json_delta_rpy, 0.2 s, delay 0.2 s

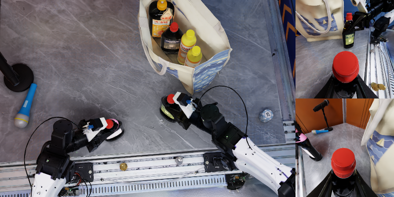R 201 -98 144, 60 71 -37, 76 -65 -2, 40. L 136 130 141, 36 -84 -40, -92 -39 -1, 40. Camera -112 13 1376, 27 -2 -96, -8 -100 0

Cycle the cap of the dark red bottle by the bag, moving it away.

{"right": {"position": {"x": 10.5, "y": 1.4, "z": -2.7}, "rotation": {"roll": -0.2, "pitch": 0.1, "yaw": -1.9}, "grip": 0.00}, "left": {"position": {"x": 0.4, "y": -0.2, "z": 0.1}, "rotation": {"roll": -0.1, "pitch": 0.1, "yaw": -0.3}, "grip": 0.00}}
